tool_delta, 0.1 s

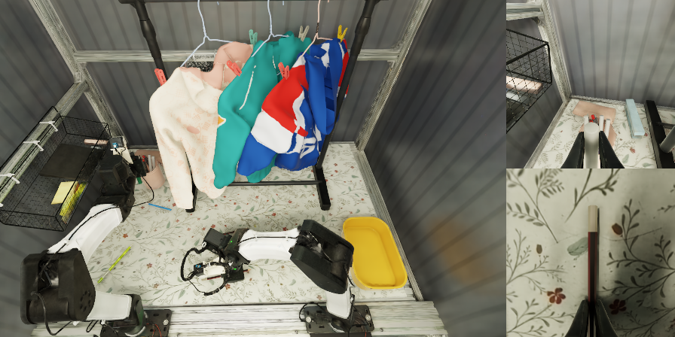R -97 874 262, -23 97 -4, -20 -1 98, 8. L -431 623 577, -28 21 94, 96 7 27, 12. Camera 889, -1 77 64, 100 1 0

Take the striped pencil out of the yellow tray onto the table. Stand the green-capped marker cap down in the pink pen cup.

R503496502502501499492 L499502501500499500488
